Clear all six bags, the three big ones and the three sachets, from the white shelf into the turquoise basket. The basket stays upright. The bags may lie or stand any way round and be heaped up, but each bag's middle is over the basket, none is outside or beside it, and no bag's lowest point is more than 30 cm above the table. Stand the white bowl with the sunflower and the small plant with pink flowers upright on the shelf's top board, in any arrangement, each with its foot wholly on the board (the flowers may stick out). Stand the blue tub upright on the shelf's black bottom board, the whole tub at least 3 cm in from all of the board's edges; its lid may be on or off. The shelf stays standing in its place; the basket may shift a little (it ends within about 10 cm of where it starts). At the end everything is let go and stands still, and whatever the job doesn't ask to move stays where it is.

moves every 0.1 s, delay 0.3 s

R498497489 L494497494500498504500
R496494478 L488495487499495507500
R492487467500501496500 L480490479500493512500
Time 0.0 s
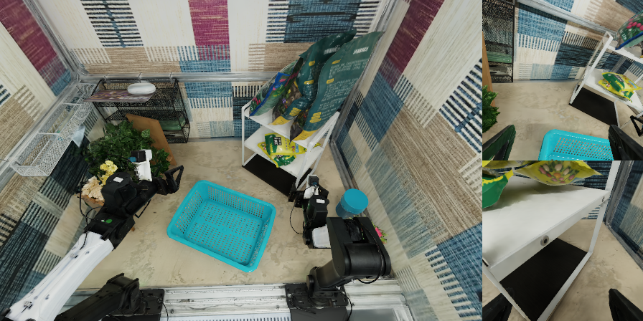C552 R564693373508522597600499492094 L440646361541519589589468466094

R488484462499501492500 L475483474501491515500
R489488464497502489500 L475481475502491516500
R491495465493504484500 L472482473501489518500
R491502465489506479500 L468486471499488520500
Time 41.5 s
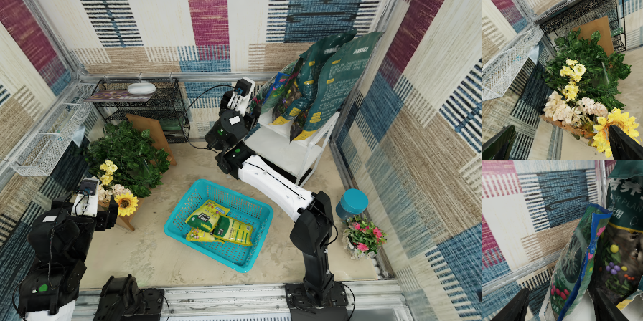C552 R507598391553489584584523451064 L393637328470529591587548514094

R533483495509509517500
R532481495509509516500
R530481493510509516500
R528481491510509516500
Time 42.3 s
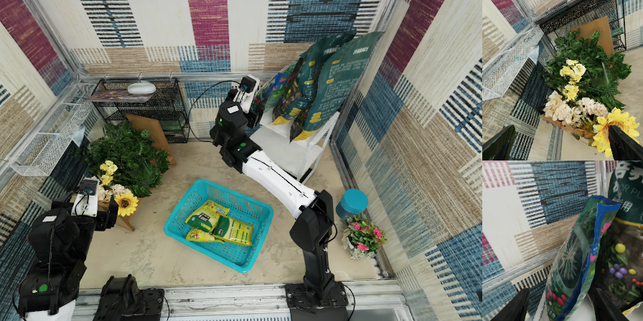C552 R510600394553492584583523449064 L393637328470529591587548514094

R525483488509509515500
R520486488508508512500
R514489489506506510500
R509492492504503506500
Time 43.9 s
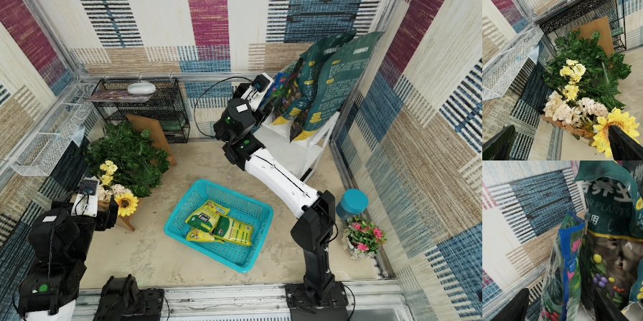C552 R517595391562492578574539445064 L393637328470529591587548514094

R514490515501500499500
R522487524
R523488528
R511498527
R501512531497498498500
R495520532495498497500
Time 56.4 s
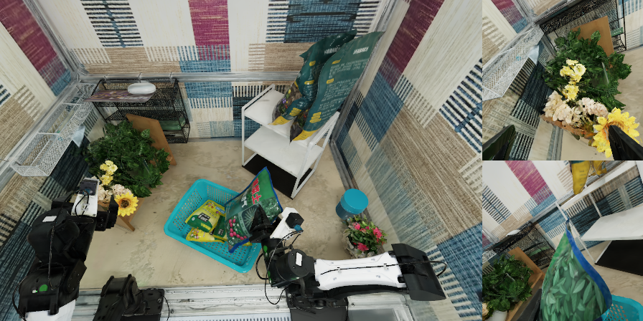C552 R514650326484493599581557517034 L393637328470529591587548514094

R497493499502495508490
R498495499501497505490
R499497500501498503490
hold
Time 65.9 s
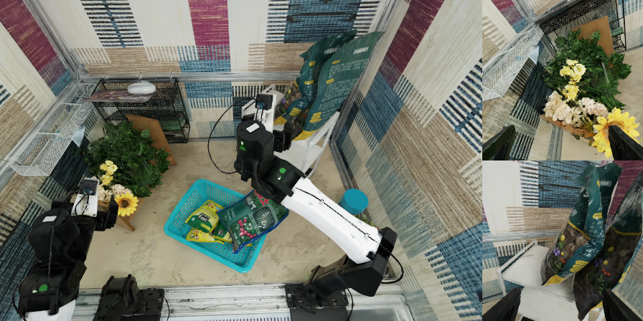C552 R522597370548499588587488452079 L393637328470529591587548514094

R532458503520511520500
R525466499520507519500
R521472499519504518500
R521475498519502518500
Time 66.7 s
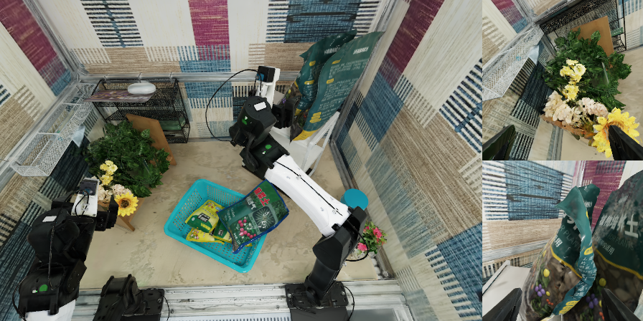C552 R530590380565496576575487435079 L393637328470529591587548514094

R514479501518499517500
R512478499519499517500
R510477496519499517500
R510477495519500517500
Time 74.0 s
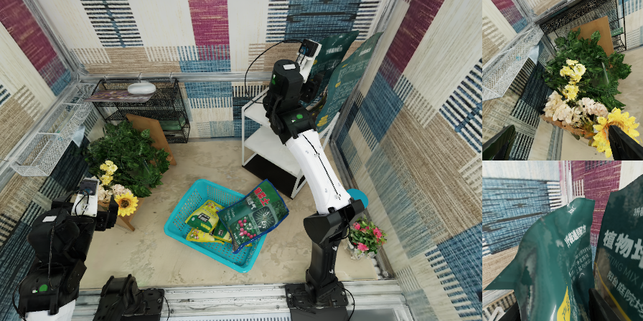C552 R551583398566494575575510434055 L393637328470529591587548514094

R498498499
R498498500
R499498499
R499498499
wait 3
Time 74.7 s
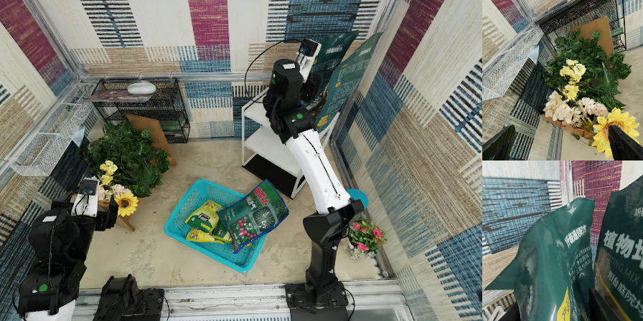C552 R551583398566494575575510434055 L393637328470529591587548514094

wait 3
R495489498504500498490
R491478496507500495490
R488467494510501493490
R488455490514501493490
R484445479518498495490
R481436467521494498490
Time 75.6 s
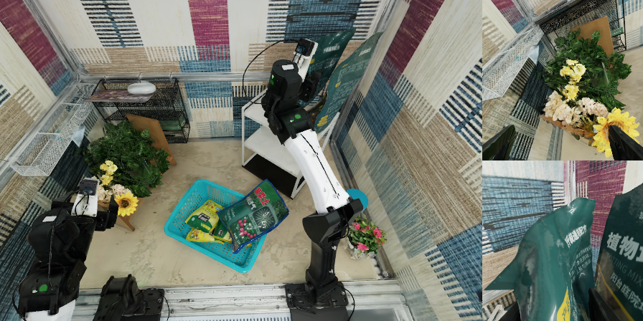C552 R548582400565491576576503435055 L393637328470529591587548514094

R487439464521494502490
R487436454522490506490
R498438456523491509490
R507439457524493511490
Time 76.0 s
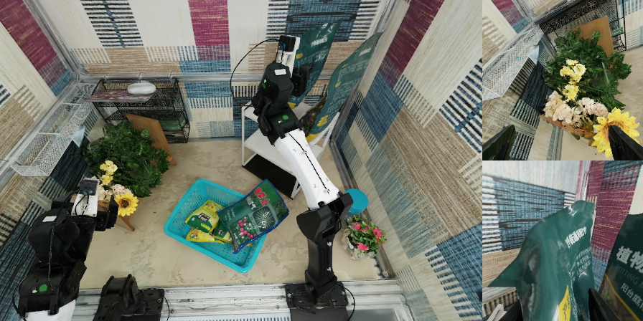C552 R539579401561485578578491438055 L393637328470529591587548514094

R515440459524495512490
R521440459524497513490
R522440459524497513490
R522440459524497514490
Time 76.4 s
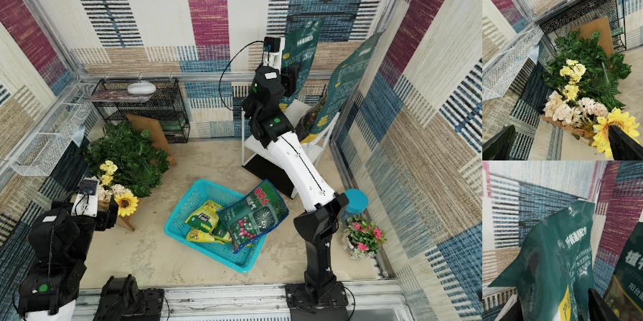C552 R533579401556484581580488442054 L393637328470529591587548514094

R522441459524497514490
R522442460524498514490
R512439452523494514490
R500441448521490513490
R495455459516490510490
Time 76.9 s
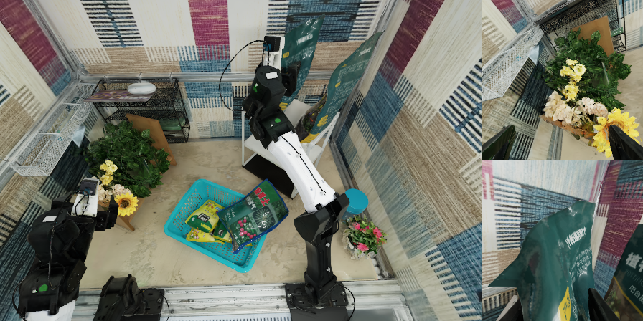C552 R533576399555482582582490443054 L393637328470529591587548514094

R485468468512488507490
R477480477508487504490
R467487481505485502490
R469494490503487501490
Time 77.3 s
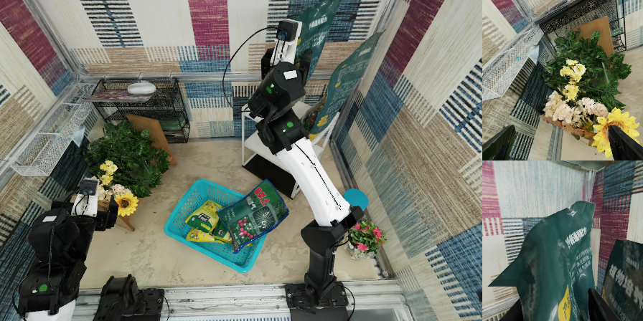C552 R534559382549475583587506451054 L393637328470529591587548514094

R471498486503485503490
R475500480503483506490
R480500478503484507490
R480501472503481510490
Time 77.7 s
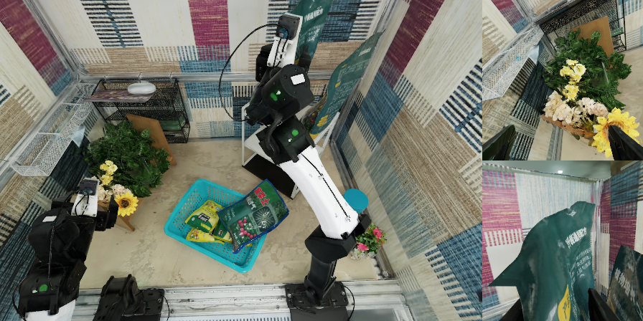C552 R526556374537474589593507464054 L393637328470529591587548514094

R479505471503480513490
R479510482501483511490
R474513481501482511490
R471515481500481512490
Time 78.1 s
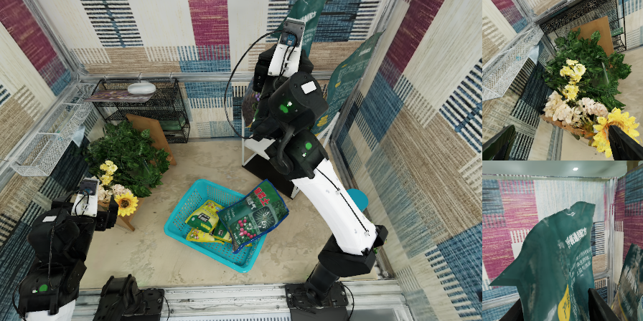C552 R524554363524475594597513479054 L393637328470529591587548514094

R470517487499484510490
R470514482500483512490
R472512478500482514490
R475511482500485513490
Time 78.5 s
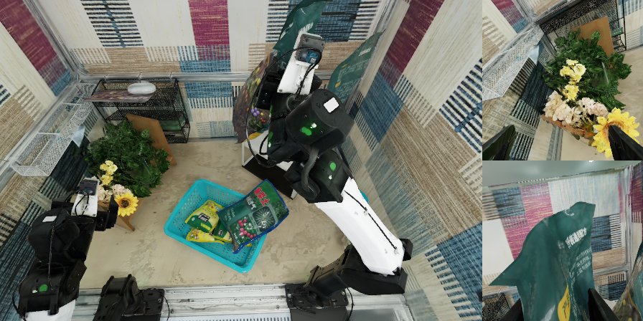C552 R520556352507478597598519497054 L393637328470529591587548514094

R475510479500484515490
R475511476499484516490
R476512481499487514490
R475520484498488515490
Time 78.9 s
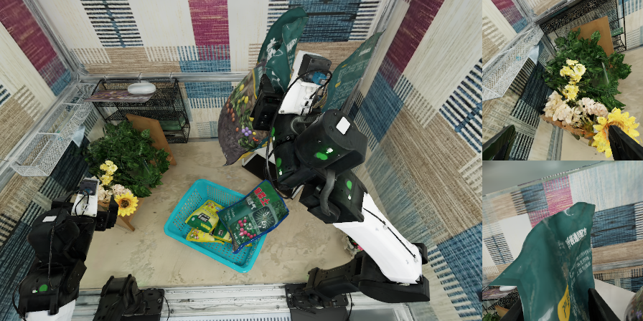C552 R516558343491478597596525514054 L393637328470529591587548514094

R476528488497491516490
R475535488497491516490
R475537492497493517490
R480537500497497518490
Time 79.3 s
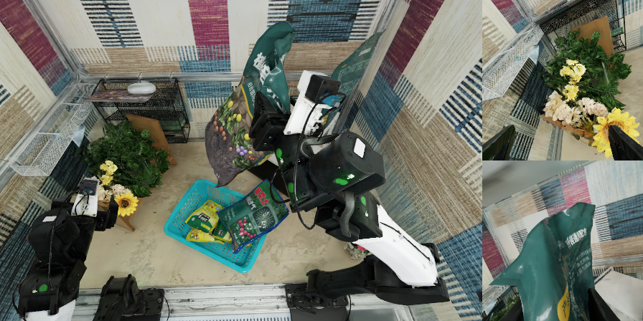C552 R512564335476480595591530529054 L393637328470529591587548514094

R485537504497499518490
R489524504498500518490
R490523504498500519490
R491524505499501520490
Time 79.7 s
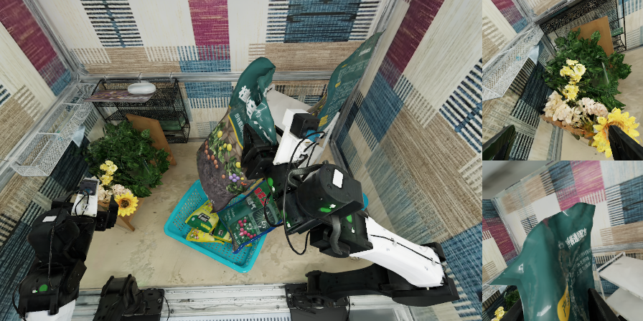C552 R506579332469483593588531535054 L393637328470529591587548514094

R492531506498501520490
R493523506498501518490
R492524507498501518490
R493525507499502519490
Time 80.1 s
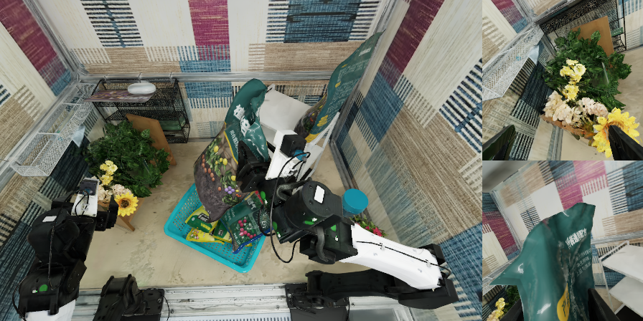C552 R504593332467485593587534536054 L393637328470529591587548514094

R495532508499502520490
R497523508499503518490
R497523508498503518490
R498522507499503520490
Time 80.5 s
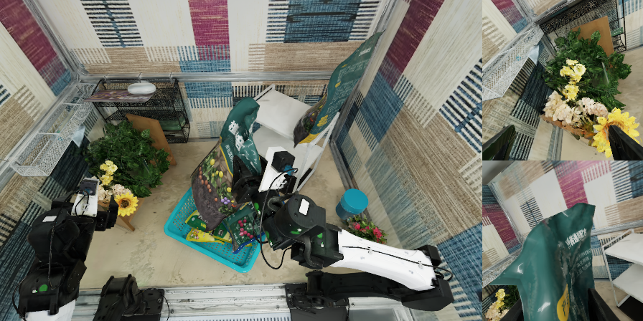C552 R501603332466486593586536537054 L393637328470529591587548514094

R498528507499503521490
R500522507499503519490
R501521508498503519490
R502517508499504520490
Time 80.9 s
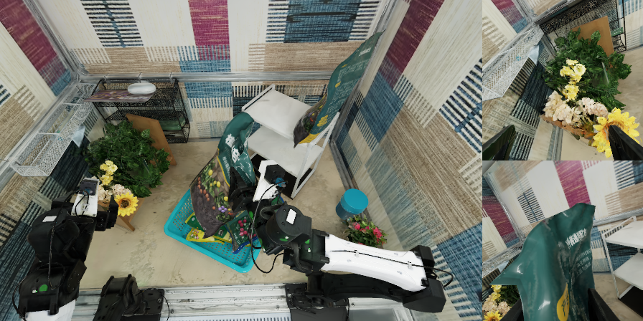C552 R498617333465488593585537537053 L393637328470529591587548514094

R502517508499504521490
R501517507499504519490
R500514507499504518490
R501506507499504518490
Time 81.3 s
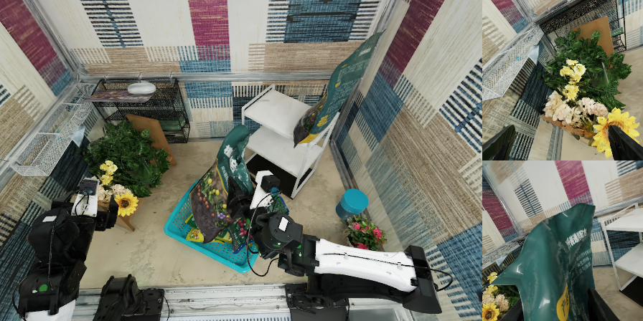C552 R497624333464488593584539538053 L393637328470529591587548514094

R502504507499504518490
R504503507499504517490
R504504507499505517490
R503507507499505515490
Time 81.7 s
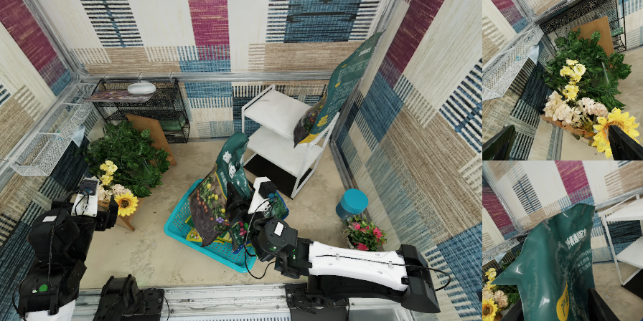C552 R496629334464488592583541538053 L393637328470529591587548514094

R503507507499505515490
R503508507499505515490
R504506507499505515490
R505502507499505515490
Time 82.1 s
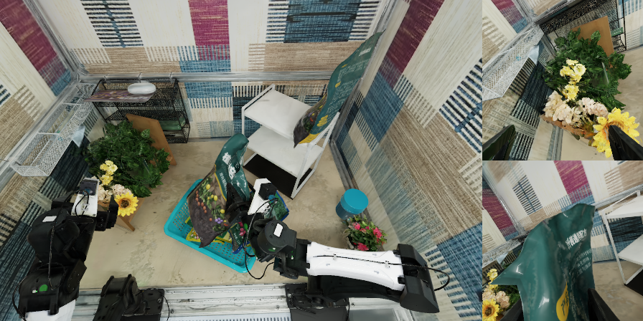C552 R495632334464488592582543538053 L393637328470529591587548514094

R506499507500505515490
R506497506500505515490
R506497506500505515490
R506498506499505514490
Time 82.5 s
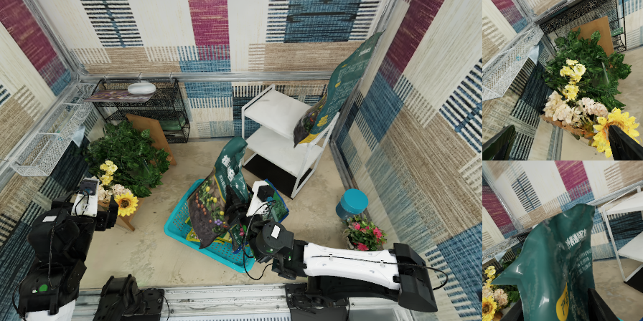C552 R495634334464488592582543538053 L393637328470529591587548514094

R505499506499505514490
R506498505499505513490
R507494504500504512490
R509488502501503512490
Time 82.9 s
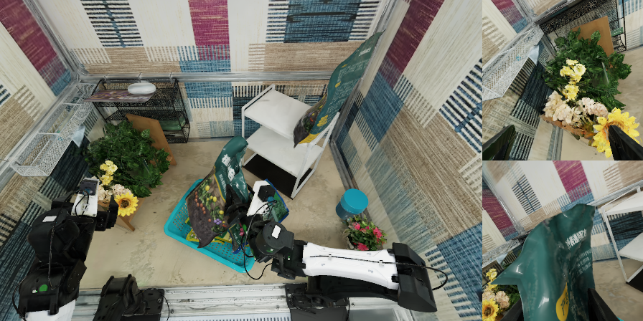C552 R495635335465488593581545537053 L393637328470529591587548514094

R508484501502502511490
R506485499502501509490
R503489499502500506490
R501493499502499504490
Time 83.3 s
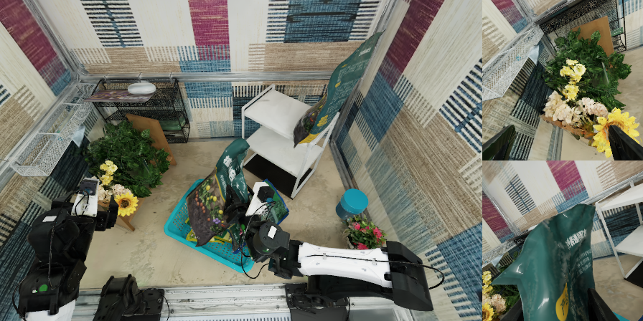C552 R496636336469487594580550533053 L393637328470529591587548514094

R500495499
R499498499
R498500499
R498501499
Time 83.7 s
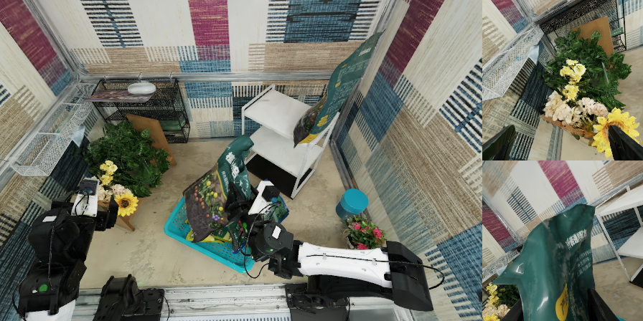C552 R497633336471484594577554533053 L393637328470529591587548514094

R498501499
R498501499
R498501499
hold
hold
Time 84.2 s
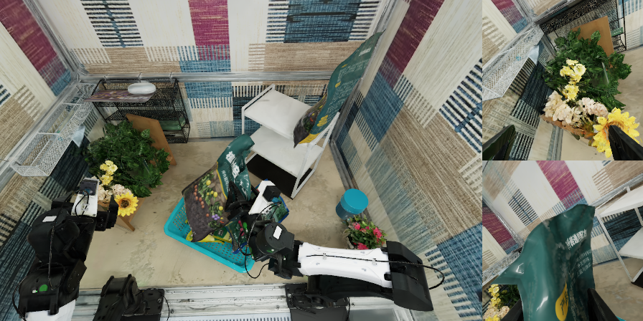C552 R497633336470484594577555534053 L393637328470529591587548514094

hold
hold
hold
hold
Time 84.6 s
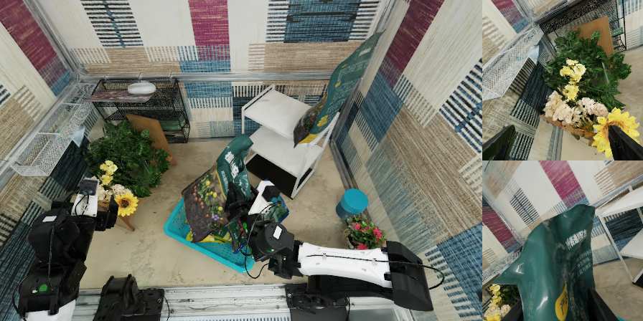C552 R496633336469483594577554535053 L393637328470529591587548514094

hold
R503513501498501500490
R506526501497502501490
R509539502496502503490
R511543503496503506490
R510531504497503508490
R510526504497503511490
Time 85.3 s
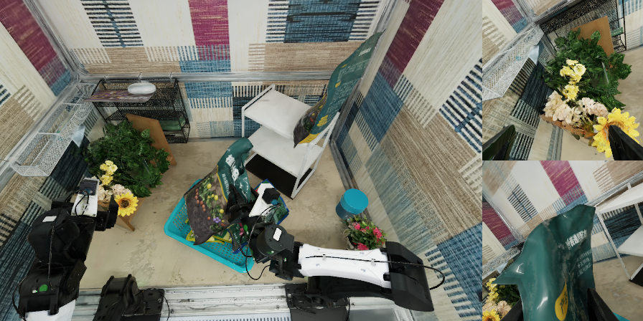C552 R497640335469486594579552534052 L393637328470529591587548514094

R510522504498504513490
R509519503498504514490
R508518503498503512490
R509514503498503512490
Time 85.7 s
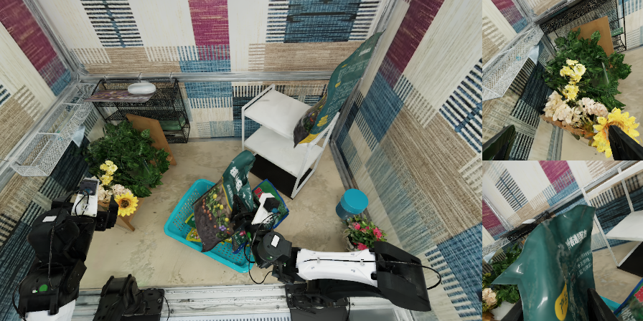C552 R500654336470490595579554531052 L393637328470529591587548514094

R508514503498503511490
R505513503499502509490
R503513502499502507490
R503513502498502505490
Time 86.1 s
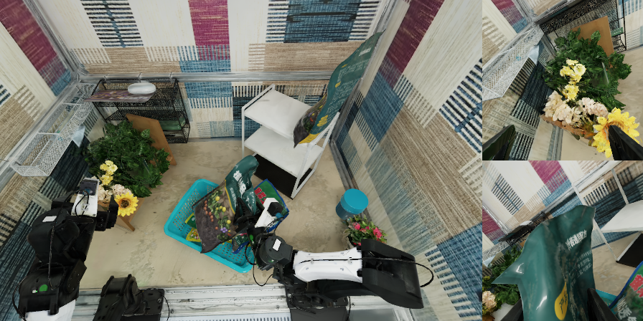C552 R502658336472489595575559529052 L393637328470529591587548514094

R502514502498501504490
R503516502498501503490
R502517501498501503490
R501517501
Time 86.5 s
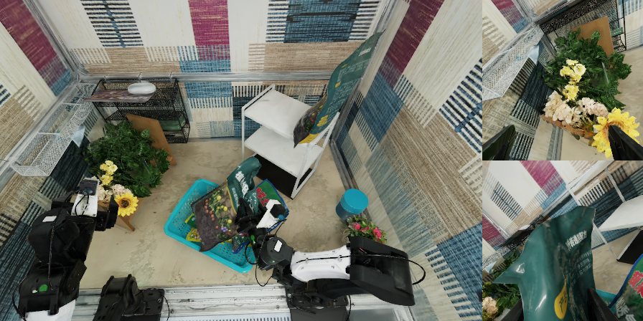C552 R503660337474487596572564528052 L393637328470529591587548514094

R500514501
R499513500
R499512500498500498490
R499512500497500498490
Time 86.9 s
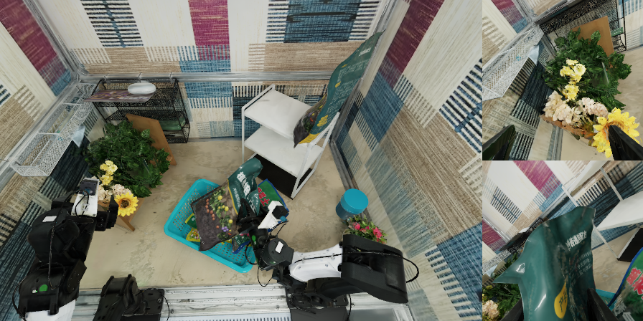C552 R504661337475486596569566528052 L393637328470529591587548514094

R498512500497500498490
R498512500497500498490
R498512500498500498490
R498510500498500497490
R497509500499499497490
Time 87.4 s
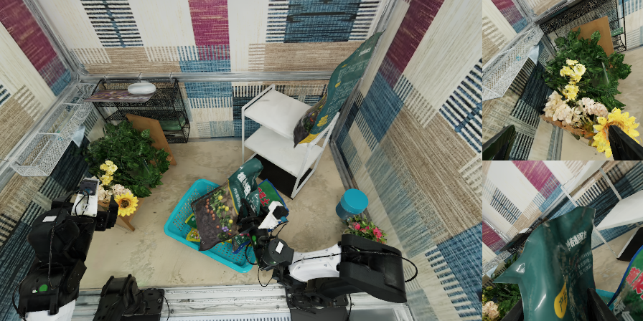C552 R505662337476486596569567527052 L393637328470529591587548514094

R497507499499499496490
R497507499499499495490
R497506499499499495490
R497506499499499495490
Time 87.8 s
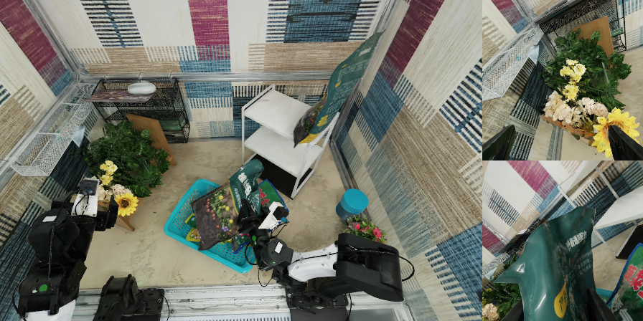C552 R505663338477487596568569526052 L393637328470529591587548514094

R497506499499499495490
R497505499499499495490
R497505499500499495490
R497505499500499496490
R497505499500499496490
R497505499500499496490
R497504499500499496490
R497504499500499496490
R497504499500499496490
R497504499500499496490
R497504499500499496490
R497504499500499496490
R497504499499499496490
R497504499499499496490
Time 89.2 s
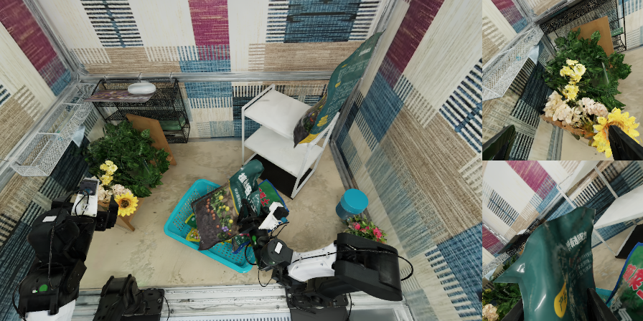C552 R505663338477487596568569526052 L393637328470529591587548514094

R498504500499499496490
R499504499500499497528
R500505498500499497528
R504503496500499498532
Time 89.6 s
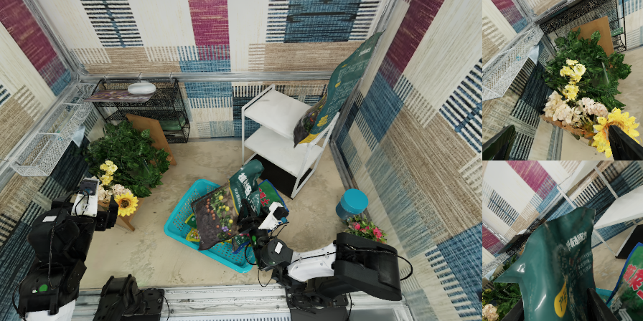C552 R505663338477487596568569526052 L393637328470529591587548514094

R518497500499505502510
R535484497499508505505
R548474492499510507500
R557466489498512505500
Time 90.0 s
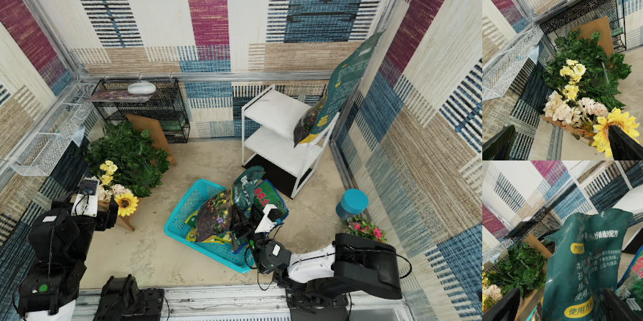C552 R501665334465489593570562534087 L393637328470529591587548514094

R559467490497514499500
R549463501495516489500
R538454511494518481500
R529446519494519476500
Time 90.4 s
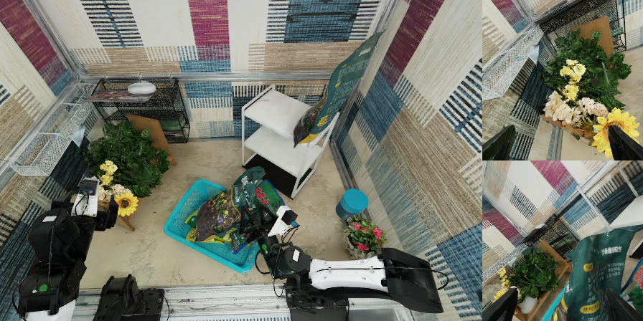C552 R511652327463482591563568539087 L393637328470529591587548514094

R528447519495518473500
R530449520495519474500
R529448520495518474500
R532446521495521476500
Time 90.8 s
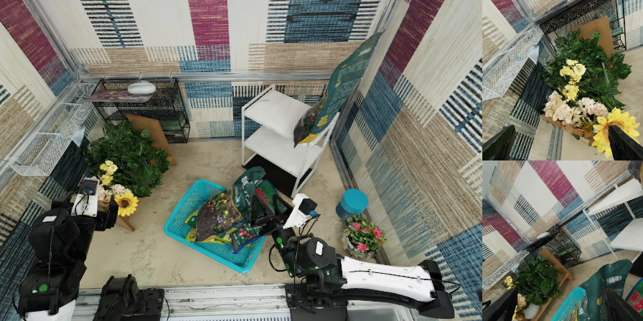C552 R516629327465487593573559536087 L393637328470529591587548514094

R536444522496524477500
R541451523496529480500
R546458524497534483500
R550469524498538486493
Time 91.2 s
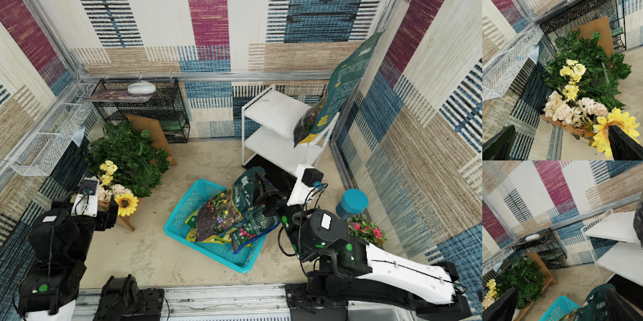C552 R518606331471497596589537528087 L393637328470529591587548514094

R553474523499540490493
R555475521500542493493
R556472519502543496500
R556470516503543498495
